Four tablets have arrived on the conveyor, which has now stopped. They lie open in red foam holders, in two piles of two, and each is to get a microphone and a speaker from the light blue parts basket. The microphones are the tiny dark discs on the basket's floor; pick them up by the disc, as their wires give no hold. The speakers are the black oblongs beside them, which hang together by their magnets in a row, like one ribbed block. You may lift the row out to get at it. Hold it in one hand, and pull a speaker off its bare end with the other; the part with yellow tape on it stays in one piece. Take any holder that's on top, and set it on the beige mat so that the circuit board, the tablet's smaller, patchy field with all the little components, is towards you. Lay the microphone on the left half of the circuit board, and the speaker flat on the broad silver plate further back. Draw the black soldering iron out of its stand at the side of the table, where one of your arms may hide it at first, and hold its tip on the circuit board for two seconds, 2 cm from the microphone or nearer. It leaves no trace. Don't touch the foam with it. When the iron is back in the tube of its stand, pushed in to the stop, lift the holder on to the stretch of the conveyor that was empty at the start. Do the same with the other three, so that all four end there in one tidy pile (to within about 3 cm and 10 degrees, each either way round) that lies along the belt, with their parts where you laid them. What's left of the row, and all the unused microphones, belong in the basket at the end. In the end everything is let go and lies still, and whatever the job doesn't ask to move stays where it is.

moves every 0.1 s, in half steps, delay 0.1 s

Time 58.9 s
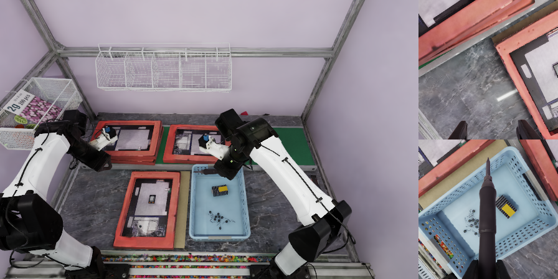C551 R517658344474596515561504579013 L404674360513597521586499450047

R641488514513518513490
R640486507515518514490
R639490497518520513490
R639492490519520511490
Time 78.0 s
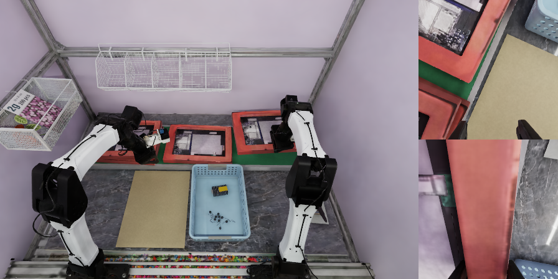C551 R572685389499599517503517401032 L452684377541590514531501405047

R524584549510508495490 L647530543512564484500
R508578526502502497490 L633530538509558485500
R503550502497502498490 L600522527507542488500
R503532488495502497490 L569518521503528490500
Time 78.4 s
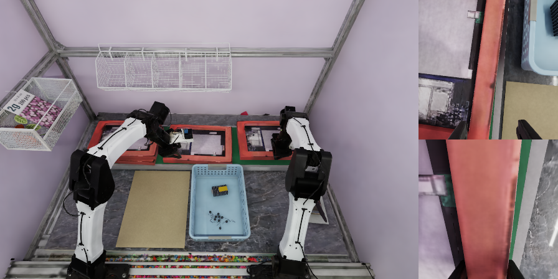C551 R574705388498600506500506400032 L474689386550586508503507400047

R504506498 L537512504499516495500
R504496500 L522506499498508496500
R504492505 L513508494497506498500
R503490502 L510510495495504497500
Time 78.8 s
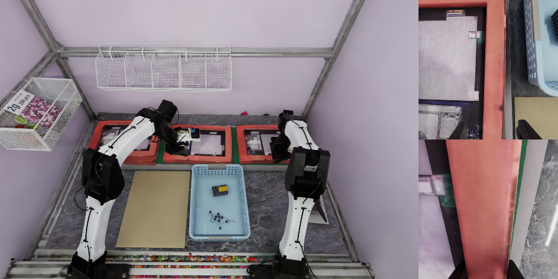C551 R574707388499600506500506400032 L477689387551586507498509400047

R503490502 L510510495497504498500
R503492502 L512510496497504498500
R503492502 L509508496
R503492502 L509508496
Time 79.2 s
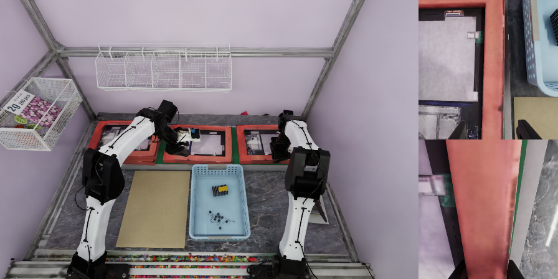C551 R574707388499600506500506400032 L478690387552586505497508400047

R503492502 L506504494
R503492502 L504500498
R503492502
R502492501
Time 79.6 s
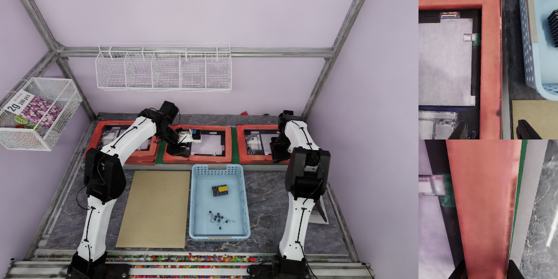C551 R574707388499600506500506400032 L479690386552585504496507400047

R503492502
R502492501
R503492502
R502492504
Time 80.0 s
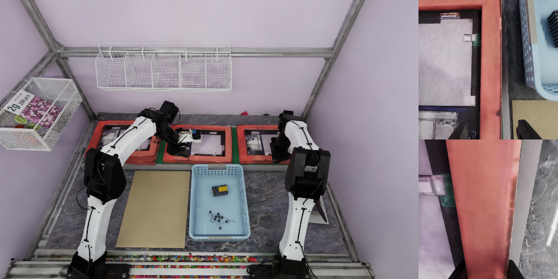C551 R574707387499600506499506400032 L479690386552585504496507400047

R503492507
R501492505
R501492505
R501492505
R502494504
R501492505
R502494504
R502494504
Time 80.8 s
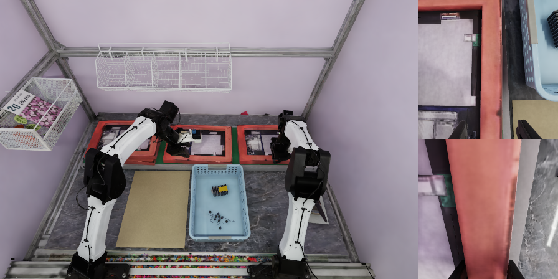C551 R574706387500600506499506400032 L479690386552585504496507400047

R502496504
R502496504
R502496504 L512512507504500498500
R502496504 L524522514507498497500
R502498504 L543552514505498496500
R500498504 L554580507
R498498503 L548584498497500501500
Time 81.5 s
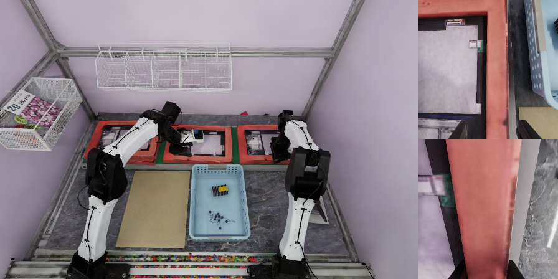C551 R574706388501600506499506400032 L483694388554584506496510401047

R498498503 L533570496496498502500
L519546500498498503500
L511534502
R496498502 L503526502
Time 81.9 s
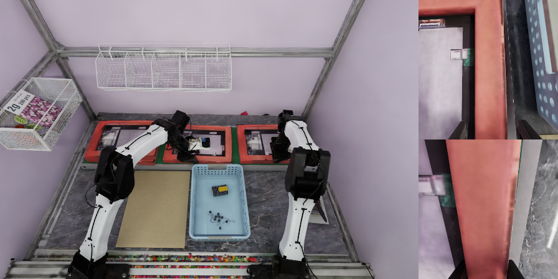C551 R574706388501600506500506400032 L488703387553584503494507400047

R496498502 L502520501
L500516500
L498516499
L498516499
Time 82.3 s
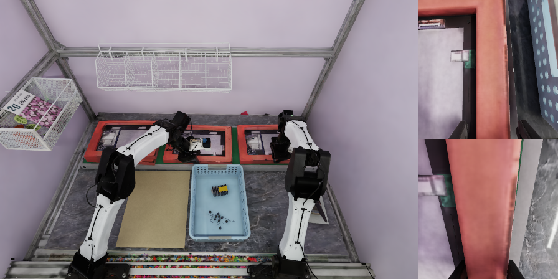C551 R574706388501600507500507400032 L489704387554584503494508400047

L497516498
L497514498
L498510499
hold
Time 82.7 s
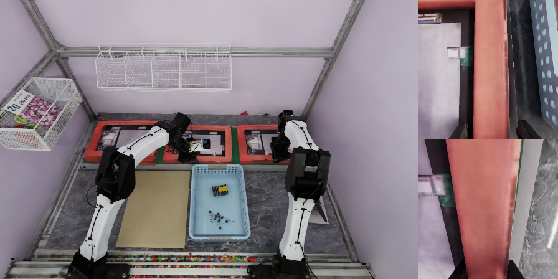C551 R574706388501600507500507400032 L488706387552585504495507400047

hold
hold
hold
hold
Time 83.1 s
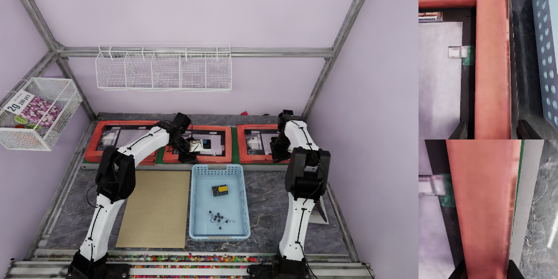C551 R574706388500600507500507400032 L489706387552585504496508400047

hold
hold
hold
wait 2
R498506487493500500515 L500500500500500500460
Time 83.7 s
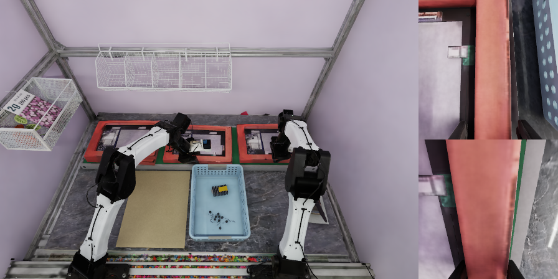C551 R574706388500600507500507400032 L489706387552585504496508400047

R497512477487500502515 L500500500500500500460
R496510465479498504514 L500500500500500500470
R493516442469498505500 L500500500500500500470
R492482439470494503500 L500500500500500500470
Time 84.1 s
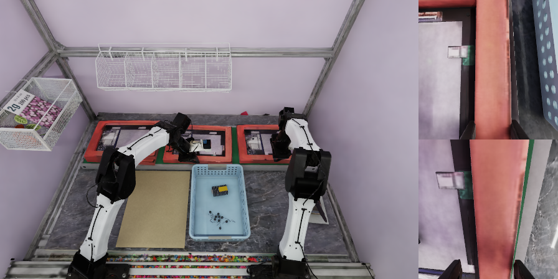C551 R574702390500600510500510400045 L489706387552585504496508400031

R491450441475492503500
R482434452483468501500 L505464508508502495490
R469434458487446502500 L512430514515506490490
R448474455487414502500 L510368518526502488490
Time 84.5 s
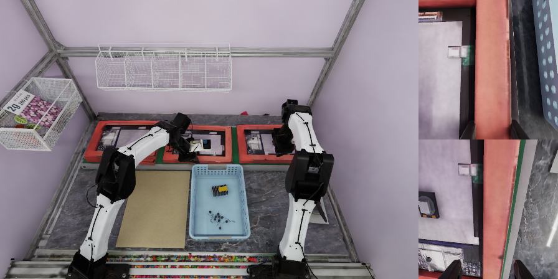C551 R573688389499599513509513401045 L489706387552585504496507400031

R427512454486392501500 L511308521535498484490
R415538447482380499500 L513264522544476477490
R415548444480378498500 L515226525552458471490
R421546446485378498500 L512246500552432464490
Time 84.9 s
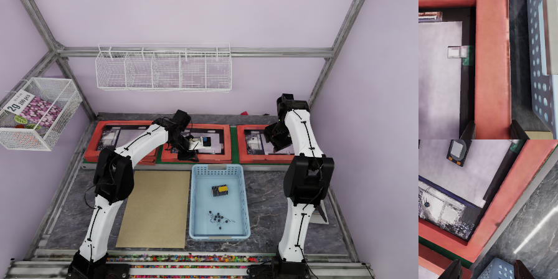C551 R563683387494599514552515416045 L488697385550586507501508400031

R423542445488378497500 L503294476547412461490
R427540442489378498500 L487366448531400467490
R427538442491378499500 L477410444521394473490
R428540441493378500500 L467426454522390476490
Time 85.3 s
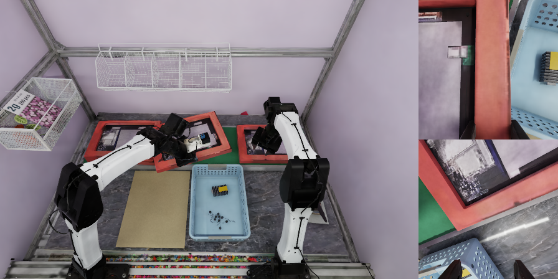C551 R550683381489599511593514466045 L486682368543584532542513410031

R430542437493378500500 L456424460522386478490
R431542433496378500500 L445416467528384480490
R431540433497378501500 L436414466529384482490
R434540430498380503500 L420426462528388489490
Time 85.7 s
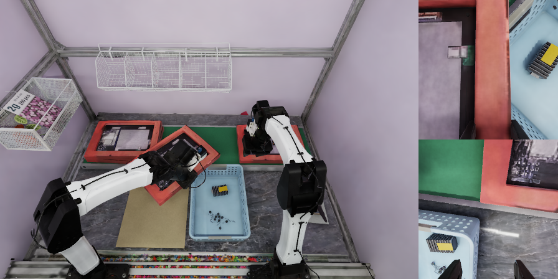C551 R539683375484598508596513524045 L481684353522586546578513439031

R436540431498380503500 L407444456524390496490
R439542426498380503500 L406458458523398497490
R439544424499380502500 L408468459524406498490
R442544418500380504500 L429502474525428494490
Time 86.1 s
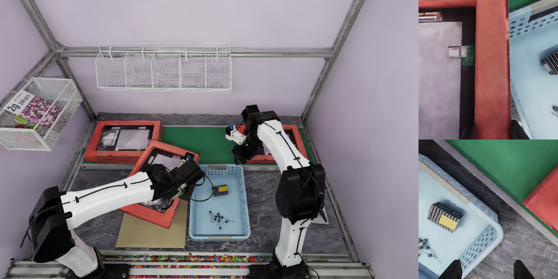C551 R529683369480598506567509574045 L474685341499586551597514479031

R444542418501380505500 L449536488526446492490
R446550423501382505500 L465568507524468491490
R447558429501384505500 L487578522524486487490
R452588432498402503500 L495564532523494488490
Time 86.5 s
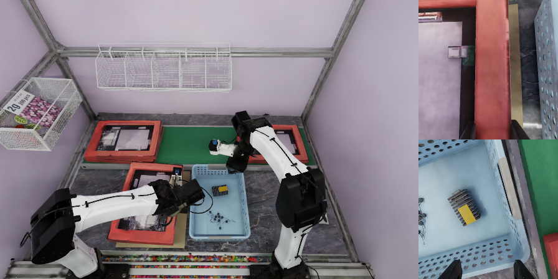C551 R519684361475597503516501599045 L467701335490586550599513497031

R462614435493420503500 L497550533520498493490
R479604450492452502500 L498532522512498496490
R488582469495478501500 L497524512505498496490
R493556480493492500500 L496506511
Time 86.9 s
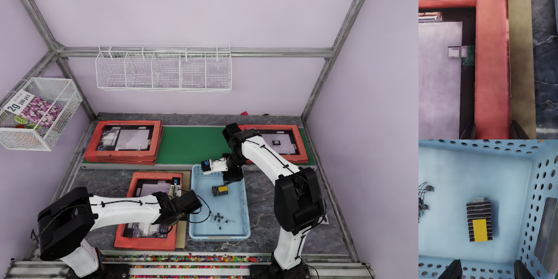C551 R515694357474597500488497599045 L467711334493586550600509498031

R498544476488496500500 L494498510
R500538469485496498500 L491494511
R504540463481496496500 L489494510503500507490
R506542459480496495500 L489494510503500507490
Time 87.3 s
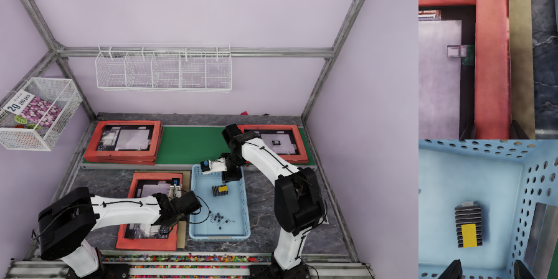C551 R514694359472596505487491599045 L467712334494586551600507499031

R507542457477496496500 L489494510503500507490
R505538461480496495500 L489494510503500507490
R503528472483498497500 L492494509504500505490
R502524480488498497500 L492494509
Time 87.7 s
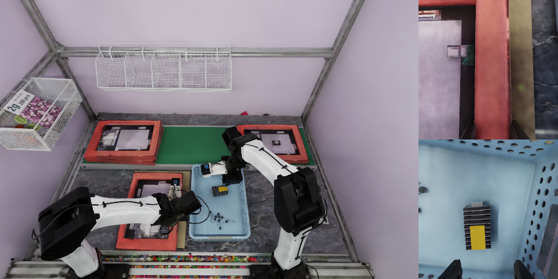C551 R514697355473596499485497599045 L467712334494586551600507499031

R503518488490500497500 L494494510
R503512495 L494494510
R501506498 L493494508
L494494506
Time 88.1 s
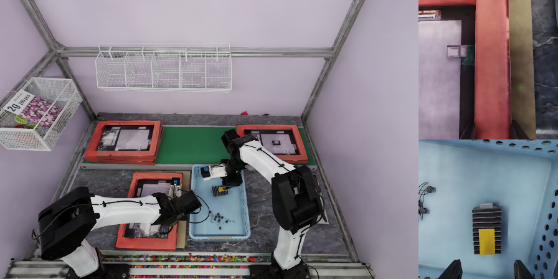C551 R514700354474596495485501599045 L467712335494586551600508498031

L495496504
L495496504
L496496502
R497518510505498503507 L496496502
R490536520510494503507 L496496502
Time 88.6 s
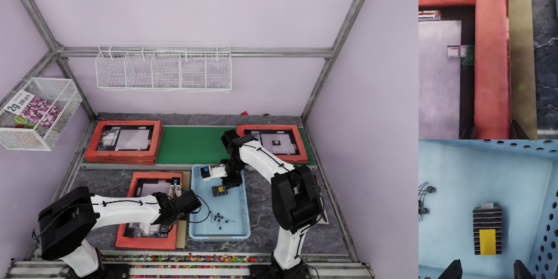C551 R514700354474596495485501599048 L467712335494586551600509498031

R491562518510494503500 L496496502
R491576518510496503500 L499496502
R496568507503498502500 L499496502
R499554502502498501500 L501496503
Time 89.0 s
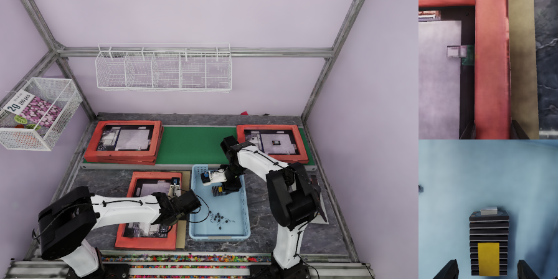C551 R515710353475597494483502599052 L467712335493586551600509499031

R496528507 L501496503
R495510509505498503500 L501496503
R494500510505498503500 L502496501
R495500509505498503500 L502496501
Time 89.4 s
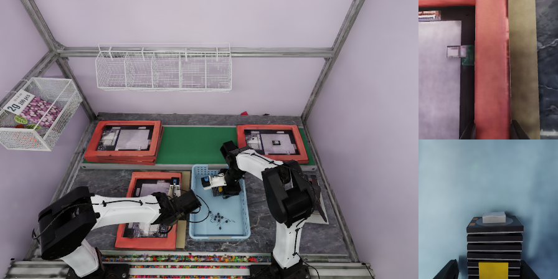C551 R515715352475597493483503599052 L466712335493586551600509499031

R496500507 L502496501
R496500507 L503496502
R497500505 L504498500
L505498499
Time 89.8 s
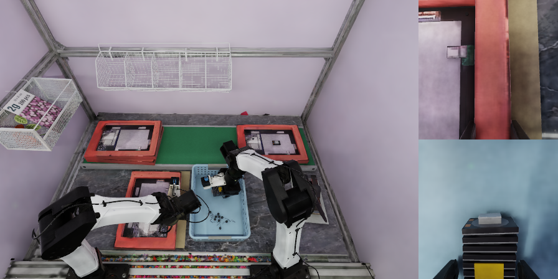C551 R514715353474596494482501598052 L466712336492585552600510500031

L505500499
L505500499
L504500500
L504500500
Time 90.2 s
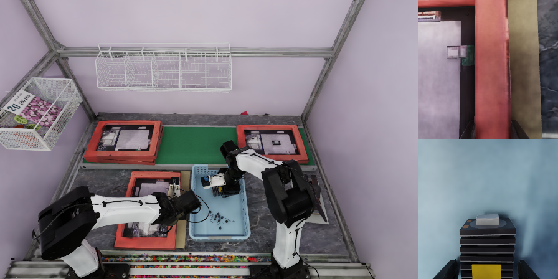C551 R514715353474596495482501598052 L466712336492585552599510499031

L504500500
L504500500
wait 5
R500500500500500500473 L502502492494500499515
R500498500500500500473 L504504486490500497515
R500498500500500500486 L503500479488500497514
R500500500500500500490 L502502469483498494500
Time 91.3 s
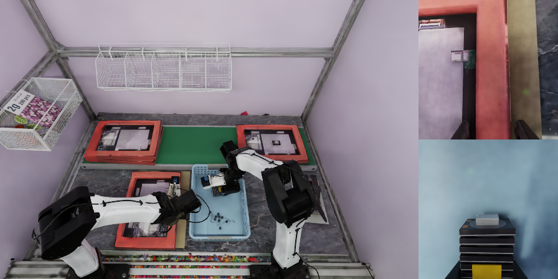C551 R514715353474596495482501598036 L466711337491584554599512499044

R500500500500500500490 L505476468482498491500
R500500500500500500490 L509450470482498487500
R503484490497496501490 L538414479489498463500
R504468481494492499490 L562398481492500444500
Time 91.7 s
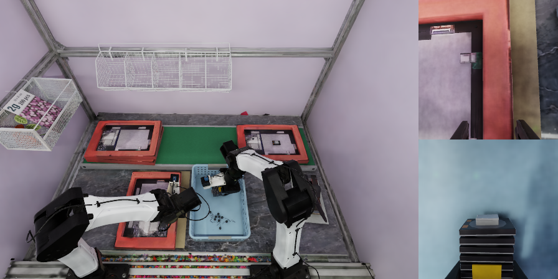C551 R514715353474596495482501598036 L466703337492584554599510499045

R496422472503474507490 L586400477496504409500
R487374467516456516490 L604406474499510385500
R474338466526444527490 L603412468501512370500
R466324463530436532490 L602410466504516365500
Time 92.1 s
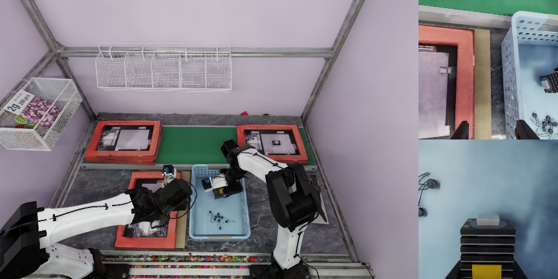C551 R514704349471595493467497594036 L475686335528575560595468496045

R468348464525440529490 L596410469505518363500
R470374464519444523490 L594402472506518361500
R478410478514460515490 L583390470509520363500
R483430490513476513490 L573374467513522361500
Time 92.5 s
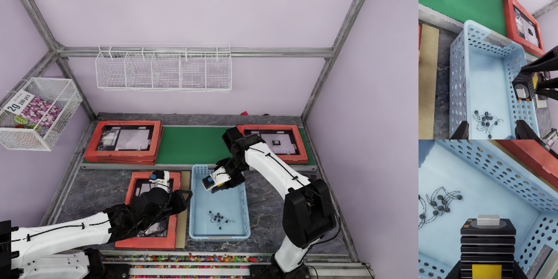C551 R509685346462592495446482582036 L481680333559550564569428492045

R490452497509488508490 L573394471511524381500
R495462497508494507490 L577422476508526400500
R494466499508496507490 L568468492504520442500
R496470500506498506490 L552494503502512473500
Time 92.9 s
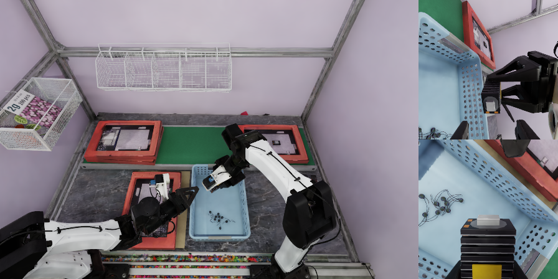C551 R508682345460591494441479578036 L489676335572518566534407488045

R495470501507498504490 L534480497501512482500
R495470501507498504490 L528472491501514482500
R495474501507500504490 L524472484501516482500
R497482501505500503490 L521478480500516484500
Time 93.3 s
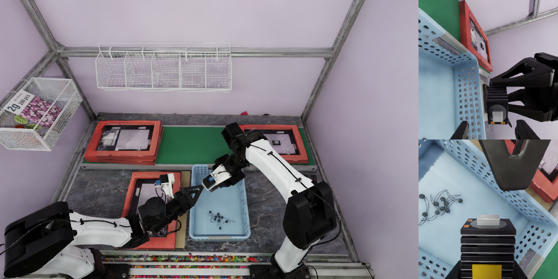C551 R507679345459591496440477577036 L492677337572515568531406488045

R500492500 L521482480499518486500
L522484478498518487500
L520488479497518489500
L519492481498516492500
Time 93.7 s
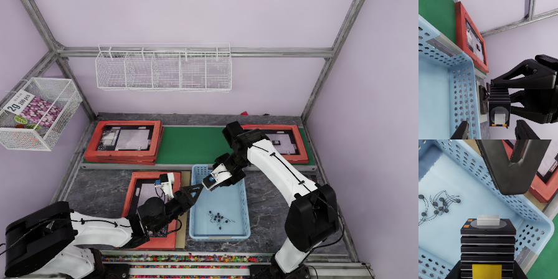C551 R507678345458591497440475576036 L493675337573512567527405487045

L515496483499514495500
L510500487499510497500
L505500491
L500502496
